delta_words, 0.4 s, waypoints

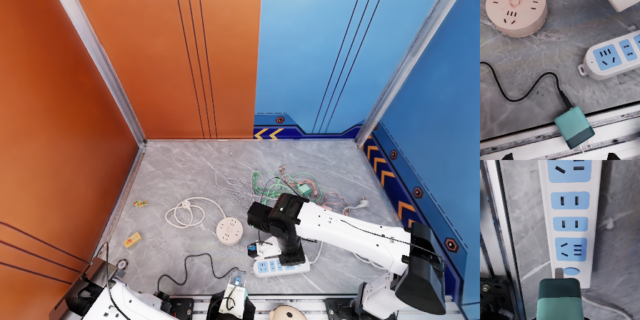R 148 664 186, 20 97 -9, -6 11 99, 25. L -17 645 75, 11 77 63, 97 4 -23, 59. Camera 793, 0 76 65, 100 0 0

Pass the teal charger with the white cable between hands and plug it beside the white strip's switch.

R right 14 down 32 away 8 tipaway 6 ccw 3 tipright 9 close 25 L left 27 down 31 near 9 tipnear 17 ccw 26 tipright 1 open 1
